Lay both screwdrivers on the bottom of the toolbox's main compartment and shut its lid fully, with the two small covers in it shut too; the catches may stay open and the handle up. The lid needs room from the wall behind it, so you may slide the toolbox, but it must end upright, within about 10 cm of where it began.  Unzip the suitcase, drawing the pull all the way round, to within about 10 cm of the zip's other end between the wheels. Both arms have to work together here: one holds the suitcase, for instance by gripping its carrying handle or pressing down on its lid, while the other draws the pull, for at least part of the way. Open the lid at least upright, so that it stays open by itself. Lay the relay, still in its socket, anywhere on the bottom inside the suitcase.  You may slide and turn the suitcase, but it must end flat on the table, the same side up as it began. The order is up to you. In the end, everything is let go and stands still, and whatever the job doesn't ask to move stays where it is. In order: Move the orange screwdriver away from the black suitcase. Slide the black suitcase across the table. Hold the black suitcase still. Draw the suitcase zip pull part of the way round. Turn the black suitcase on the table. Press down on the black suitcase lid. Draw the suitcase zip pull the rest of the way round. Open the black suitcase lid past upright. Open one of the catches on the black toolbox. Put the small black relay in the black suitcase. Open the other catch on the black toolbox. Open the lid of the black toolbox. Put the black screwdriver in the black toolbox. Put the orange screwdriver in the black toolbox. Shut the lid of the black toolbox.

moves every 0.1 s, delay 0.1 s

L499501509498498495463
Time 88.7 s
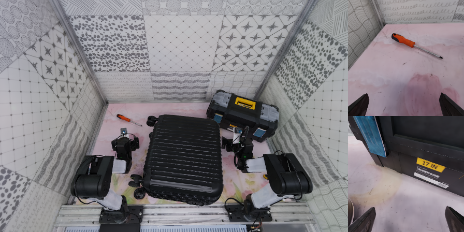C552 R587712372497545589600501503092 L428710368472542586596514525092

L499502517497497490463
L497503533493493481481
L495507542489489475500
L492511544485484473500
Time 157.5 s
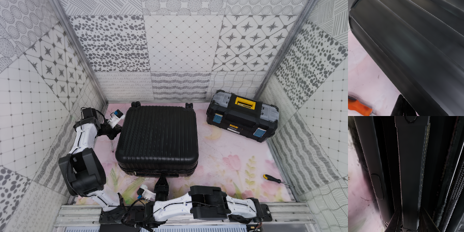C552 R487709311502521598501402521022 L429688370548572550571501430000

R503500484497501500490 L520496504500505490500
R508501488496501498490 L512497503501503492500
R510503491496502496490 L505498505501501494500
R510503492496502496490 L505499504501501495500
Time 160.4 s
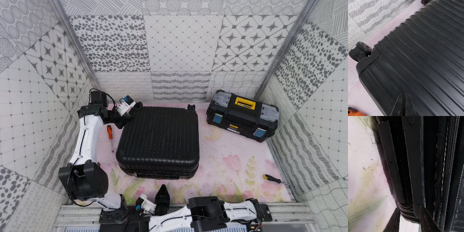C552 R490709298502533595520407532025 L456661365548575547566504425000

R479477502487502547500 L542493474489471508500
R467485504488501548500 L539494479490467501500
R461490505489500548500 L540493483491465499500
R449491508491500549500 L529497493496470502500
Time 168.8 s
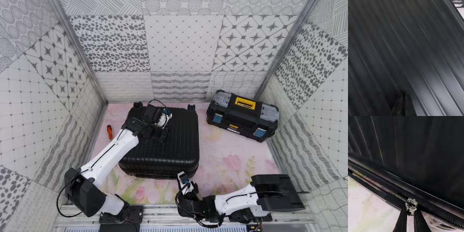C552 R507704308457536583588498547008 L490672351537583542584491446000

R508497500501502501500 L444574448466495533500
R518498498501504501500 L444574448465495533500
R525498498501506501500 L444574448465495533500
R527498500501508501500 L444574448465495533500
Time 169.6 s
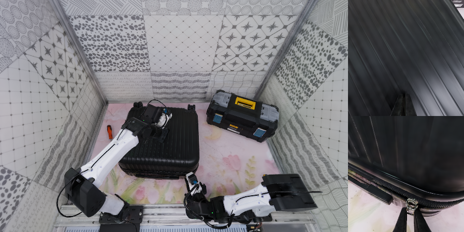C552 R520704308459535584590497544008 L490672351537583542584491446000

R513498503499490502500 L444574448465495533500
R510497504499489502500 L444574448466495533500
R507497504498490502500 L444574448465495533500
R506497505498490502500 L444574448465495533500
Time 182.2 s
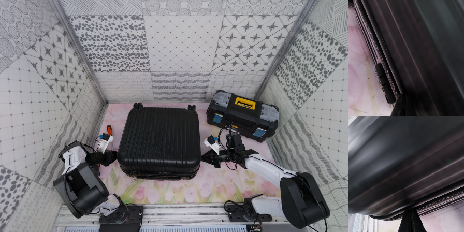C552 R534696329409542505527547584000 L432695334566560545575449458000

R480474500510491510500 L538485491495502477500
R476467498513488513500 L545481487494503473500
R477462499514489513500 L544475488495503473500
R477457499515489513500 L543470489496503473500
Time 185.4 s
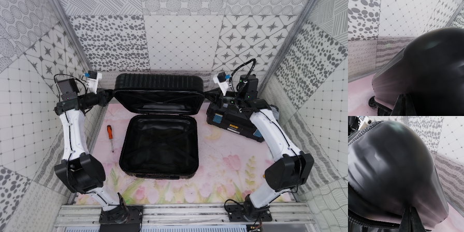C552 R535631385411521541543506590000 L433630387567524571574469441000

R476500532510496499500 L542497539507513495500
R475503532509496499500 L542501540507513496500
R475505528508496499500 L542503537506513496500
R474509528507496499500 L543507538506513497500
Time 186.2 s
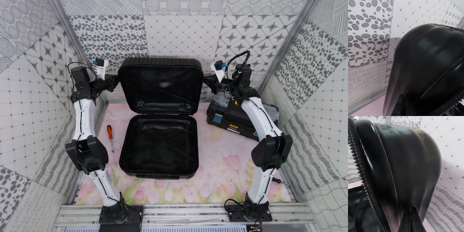C552 R536630410416514553552490585000 L434630412564515575576479439000

R467518520504493498500 L547517534506513498500
R475515512502495498500 L535516525504509498500
R484513506501496498500 L524514517502506499500
R492509499500497499500 L513511510500504499500
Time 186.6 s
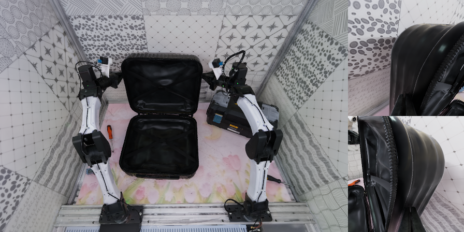C552 R536633419419513557555486582000 L434633421563512577578481440000

R499507499500499499500 L505509509500502500500
R505506500499500499500 L499509509500500500500
R509505500499501499500 L494509510501499500500
R509500500 L494509510
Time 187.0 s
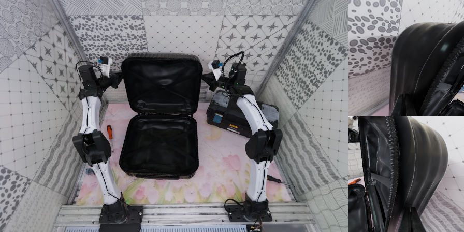C552 R536635419418514556554487583000 L434633421563513577577480440000

R510499498 L492508508
R512496497 L490508507
R513494496 L488507506501500501500
R513489494502502499500 L487507506
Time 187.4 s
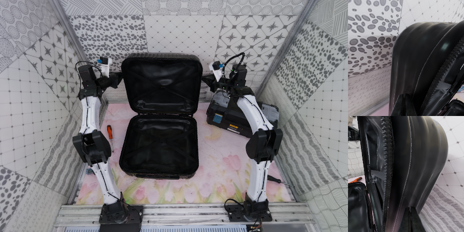C552 R538638419418516555554490583000 L433633421563513577577478440000

R512485492503501499500 L488506506
R511485491503501499500 L489506505
R510487492503501499500 L490506506503500502500
R508491494 L492505507503500502500
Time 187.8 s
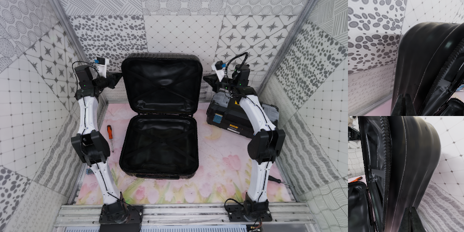C552 R541636418418515555554489583000 L430633420563514577577476441000

R506492496 L494504508504500502500
R505492497 L496504508504501502500
R505491497502501499500 L497505509504501502500
R505492498502501499500 L496505509504500503500
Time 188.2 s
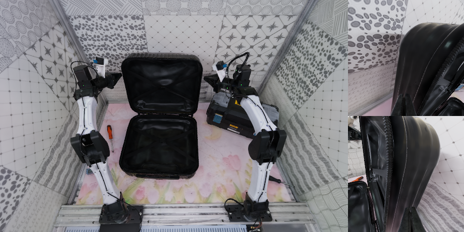C552 R541636417418515555554490584000 L429633419563514576577476441000

R505491498503502499500 L496506509504500503500
R504490498503502499500 L496505508504500502500
R502491498503501499500 L497502506503500502500
R502495499 L498498503503500502500
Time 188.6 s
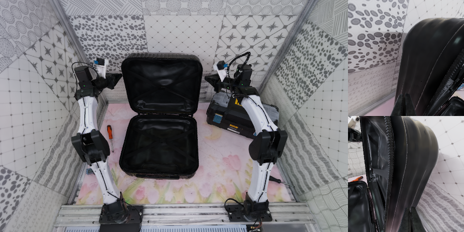C552 R542634416418515555554488583000 L428636421563514576577477440000

R501500502 L500495500503500501500
R501502503 L501496499
R501502503 L500498499
R501501502
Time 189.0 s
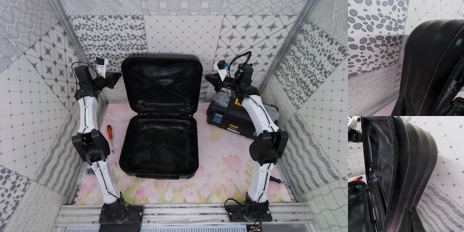C552 R542634416418515556554487583000 L428634422563512577577481440000

R500501502 L501501498
L501501498
L501499498
L501497498
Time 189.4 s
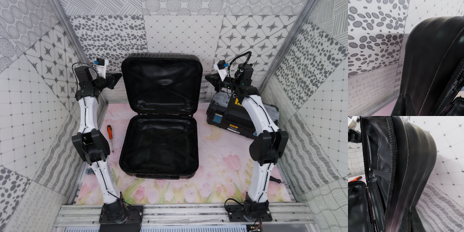C552 R542633416418515556554487583000 L428636422563513577577480440000

L501496498
R500502501 L501496498
R500503501 L501496498
R500503501 L501496498
R500503501 L501496498
R500503501 L501496498
R500503501 L501496498
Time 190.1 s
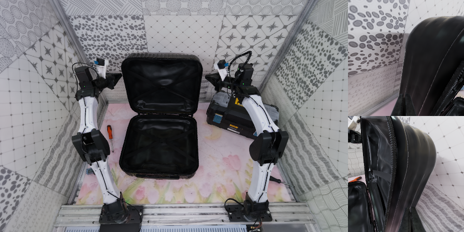C552 R542633416418515556554487583000 L428636422563513577577479440000

R500503501 L501497498
R500503501 L500498499
R500503501
R500503501
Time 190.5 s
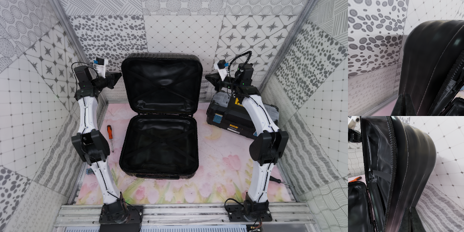C552 R542633416418515556555487583000 L428634422563513577577480440000

R500503501 L500502501
R500503495 L499502494
R501503490 L497502488
R504503475498501500500 L493502472499499500500
R507493460 L488496460
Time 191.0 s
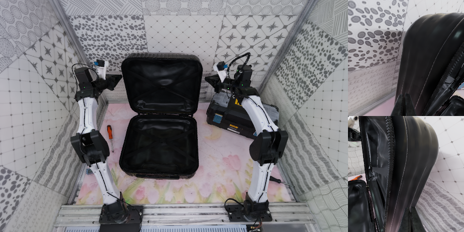C552 R543640416419519555555492583000 L428638418563515576577475441000

R521485450497508501540 L479506447496492503540
R533483450493515502540 L472515442491486505540
R546497461485523503540 L469535441483482507540
R553516472477527503532 L467553445476478508540
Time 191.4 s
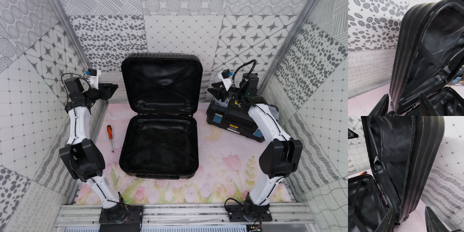C552 R550640402423523560561497579042 L422639401556521580582471450043

R558535478472531503524 L466570448470478509540
R561547478469534503509 L466580447467479509522
R563551473470536502500 L466582444466480509506
R564546469472537500500 L467581440466482510500
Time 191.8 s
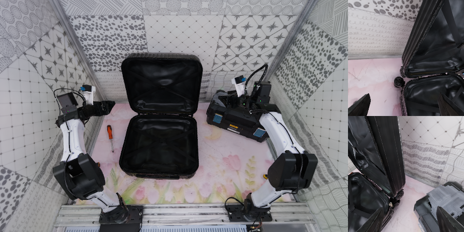C552 R571652396447542574584518551069 L412658380535549580592466480089

R563544465474538498500 L468578438467484511500
R561543461475538497500 L468575437467485512500
R560545456475538496500 L468574435466487512500
R561546452475538495500 L467572433465488512500
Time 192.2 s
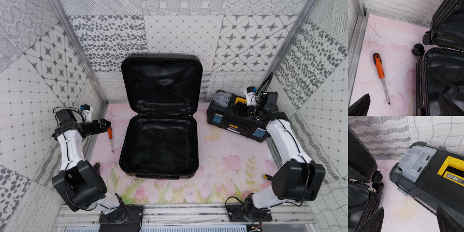C552 R590666386476563574597523512069 L404679361518574565596471507089

R564546453476537493500 L467569430465490512500
R565545453476535492500 L468567427464491511500
R565544462479529490500 L471561425464493510500
R564543470481524489500 L473556424463494509500
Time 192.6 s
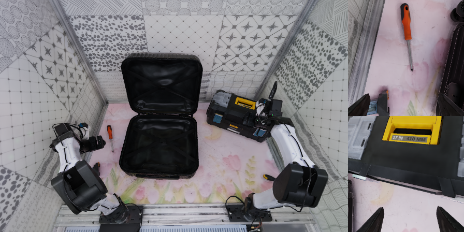C552 R610679375505579561595514474069 L394698340504592540595484526089

R552538480485516490500 L479546435468497507500
R540534485487511492500 L485539444471498504500
R522519489492505495500 L492528463479501502500
R510509493496502496500 L498520476485502500500
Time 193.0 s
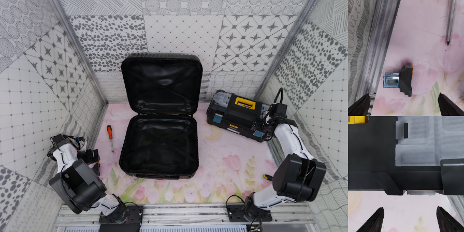C552 R624689371519586548591503458069 L388707325496598518594498533089

R503503495498500497500 L501514485490502499500
R501502496 L502512488492502498500
R500502496 L503512489492501497500
R500502496 L503512490493501497500
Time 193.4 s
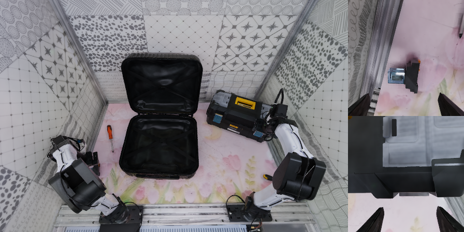C552 R625690371521586547591501458069 L388708324495599515595500532089

R500502497 L503511491494501497500
R499501498 L503507493496501498500
L502503496
R499498500 L501500499
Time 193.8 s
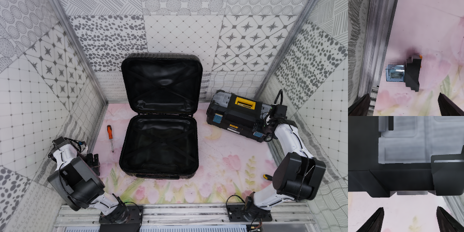C552 R626691370522586545591500458069 L389711322497600509595500531089

R500497500
R500497500
R500497500
R500497501
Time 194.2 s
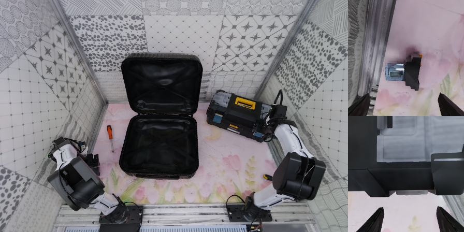C552 R626691369522587545591499458069 L389711321497600509595500531089

R500497501
R500498501
R500498501
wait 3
R503504506502499500500 L496510504501499501500
R506509511503498500500 L492520506502499502500
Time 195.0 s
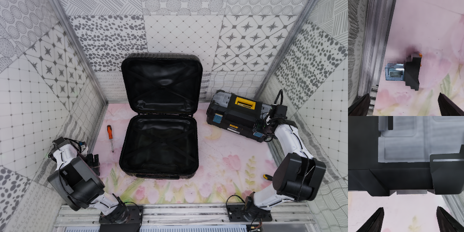C552 R626690370522586546591499458069 L389711321498600509595500531089

R507516514503497501500 L491530507502499502500
R508523515502497502500 L492535506502499502500
R509526512500499502500 L491532507503499503500
R508525509499502501500 L491528509504500503500
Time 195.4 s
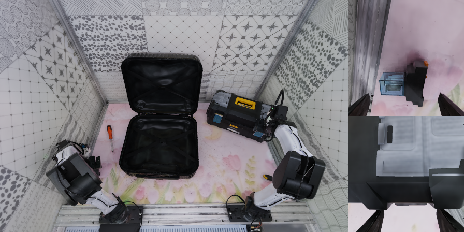C552 R628693373522584550591500459069 L388722322499600507595499531089

R505520507 L492521509504500504500
R504518507 L493516509504500503500
R503515507 L495509507503500503500
R502513507 L496504506502500502500
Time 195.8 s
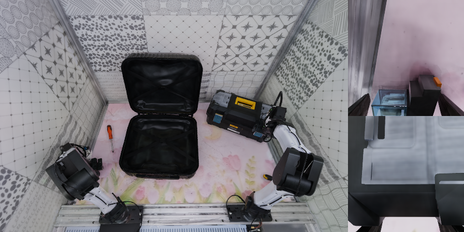C552 R629696374522584549591500459069 L387727323498600508595500531089

R500510504499501502500 L499502502
R499509501498501502500 L500501500500500500500
R499509501498501502460 L500501500500500500460
R499509501498501502460 L500501500501500500460
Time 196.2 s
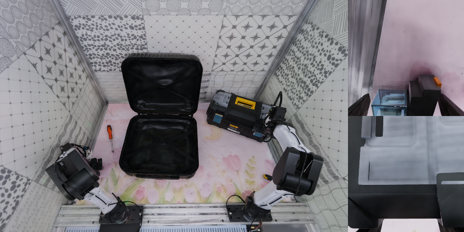C552 R629696374522584549591500459051 L387727323498600508595500531070

R500508501498501502460 L499500501501499501460
R500508501498501502460 L499500501501499501460
R500508501498501502460 L499501501501500501460
R500508501498501502460 L499500501501500501460
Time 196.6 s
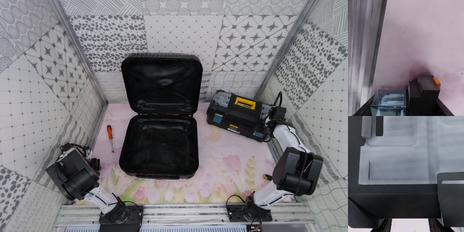C552 R629696374522584549591500459046 L387727323498600508595500531065

R499508500502501500490
R498509498505501498490
R497509495513501495490 L500489500
R497510493519501492490 L501477500
R496510492524501489490 L501458501
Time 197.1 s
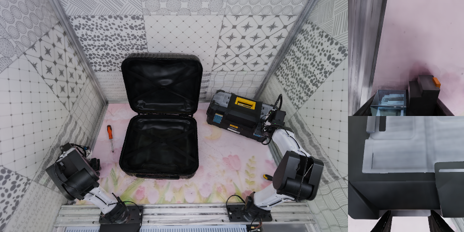C552 R628696372527576559591500459046 L388727322498600508595499531065

R496511492526501488490 L500441503
R497511492526501488490 L509432512503506502490
R497512493525501489490 L523433517502512501490
R498512495523501489490 L547440522501521499490
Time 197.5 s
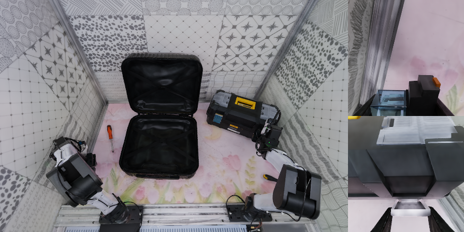C552 R626698369536551578591500459046 L387709326494599512596502528065

R498512496522501490490 L562444527501528499490
R499509498514501494490 L547461516501521499490
R500507500507501497490 L526475504501512498490
R500506500 L508487496500503498490
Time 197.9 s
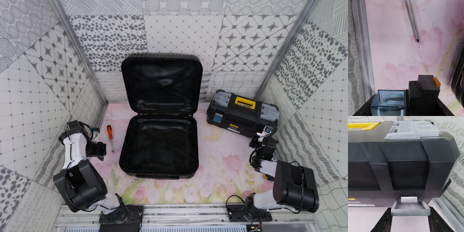C552 R626699368539532586591500459046 L402698335498599514600502504065

R500506500 L502490497
R500506500 L502490500
R500506500 L501489501
R500506500 L501490502
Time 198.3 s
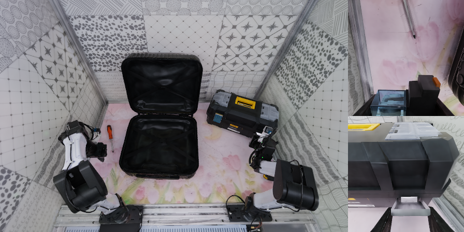C552 R626699368539531587591500459046 L402697333499599513600501504065

R500506500 L501492502
R500506500 L501495501
R500506500 L501498500
R500506500
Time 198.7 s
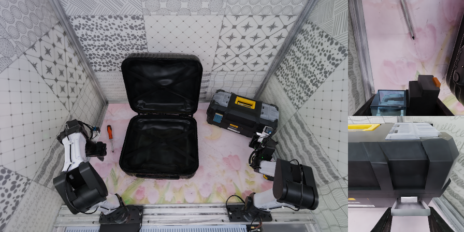C552 R626699368539531587591500459046 L403695334499599514600501503065

R500506499
R500508498504501498490 L522486512501512501490
R499509496509501496490 L545473522502524501490
R499509496510501495490 L565465532502535501490
R499508496508501496490 L574467532500539501490
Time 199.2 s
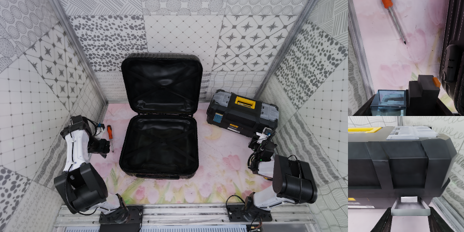C552 R626700367540524589591500459046 L410690339500599517599502489065

R499506498504501498525 L575478529496538500490
R500505498501501500525 L575490528492538501490
R496502491499501500523 L573504526489537502490
R493495483 L572510523488536503490
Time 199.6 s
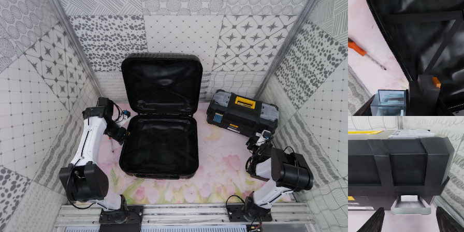C552 R625702366541519589591500458069 L439679353507598517582504443065

R484489481499499503500 L557512515490528504490
R478482484499498507500 L543512510492521504490
R470488503493496515500 L521512501493512504490
R466502518486494522500 L506510499494506504490
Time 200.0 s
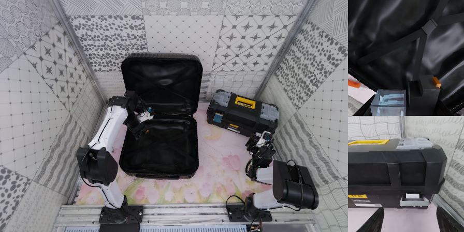C552 R620694362538516591592503461069 L455679359510599510565501424065

R462514528476495524500 L499510498495502503490
R460518527470496523500 L499510499496501503490
R455519519465498518500 L499511500496501503490
R455520513461499514500 L499511501497501503490
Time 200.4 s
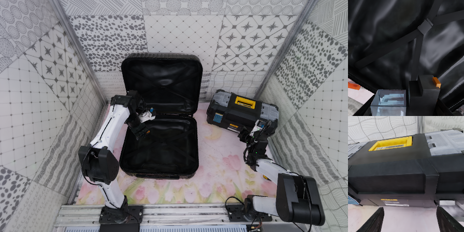C552 R604688375523538590593517469069 L456680358510599508563500422065

R456523510459501508500 L499510501497501503490
R459525506458502503500 L499506500
R463522504462503499500 L500503500
R466516504466504497500
